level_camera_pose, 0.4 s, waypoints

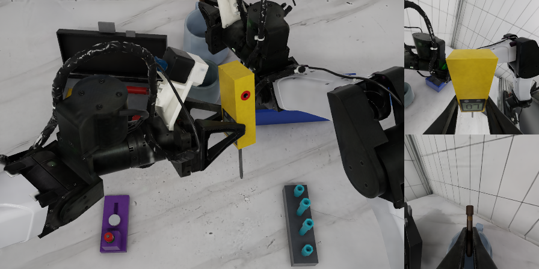R 2 571 593, -57 8 82, 82 -1 57, 10. L 29 474 274, 91 22 36, 42 -40 -82, 44. Camera 703, -1 88 47, 100 1 0
R500643398443508582582499557010 L507619318591522536542460418044

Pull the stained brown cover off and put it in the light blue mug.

R501643399444507582582500557004 L514617310594516529531485406037
